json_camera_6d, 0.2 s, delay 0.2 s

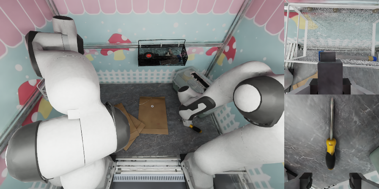R 370 182 855, 42 77 49, 57 -64 52, 50. L -384 -119 667, -25 66 71, -6 -74 66, 26. Camera 887, -1 -63 -78
{"right": {"position": [0.370, 0.182, 0.855], "rotation": [-0.707, -0.060, 0.705, 0.570, -0.638, 0.518], "gripper": 0.050}, "left": {"position": [-0.384, -0.119, 0.667], "rotation": [-0.967, -0.123, -0.225, -0.060, -0.745, 0.665], "gripper": 0.026}}

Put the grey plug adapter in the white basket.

{"right": {"position": [0.370, 0.182, 0.855], "rotation": [-0.707, -0.059, 0.705, 0.570, -0.638, 0.518], "gripper": 0.052}, "left": {"position": [-0.433, -0.142, 0.662], "rotation": [-0.958, -0.178, -0.223, -0.007, -0.768, 0.641], "gripper": 0.000}}
